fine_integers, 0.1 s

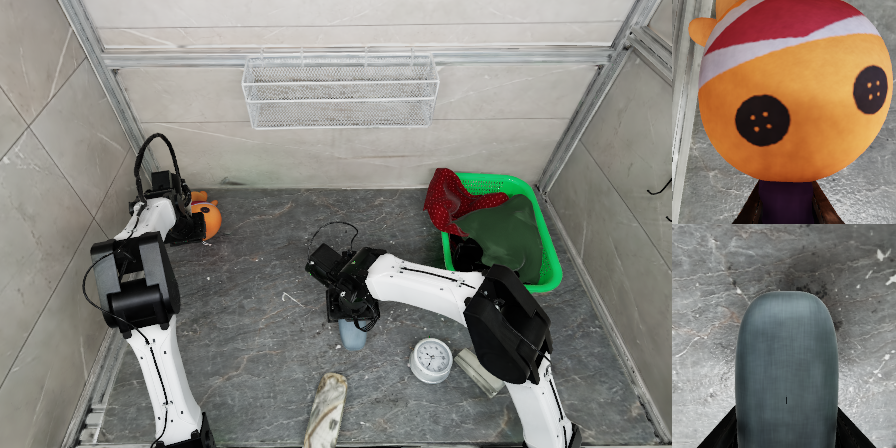R 302 27 60, 24 1 -97, 5 -100 1, 61. L 514 431 71, 39 6 -92, 18 -98 1, 26. Camera -118 61 860, 65 0 -76, -1 -100 -1
30175,2747,6035,31161,850,3821,6146,51386,43079,7095,-30374,-2787,-6265,2571

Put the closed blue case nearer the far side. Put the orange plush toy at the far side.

32563,4482,4682,31178,797,4270,2005,51714,43076,6888,-30357,-2759,-6317,0
